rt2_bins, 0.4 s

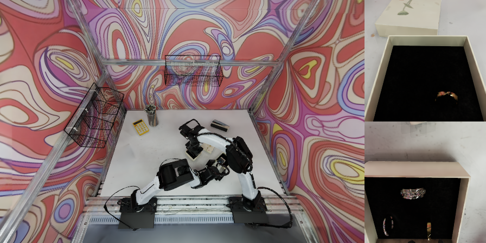R 295 -13 57, -1 1 -100, -73 -68 0, 20. L 223 -188 12, 60 -68 -42, -75 -66 0, 82. Camera -112 67 907, 63 -1 -78, -1 -100 0

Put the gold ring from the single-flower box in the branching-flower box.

0 128 128 124 128 128 128 200 128 128 128 128 128 128 36
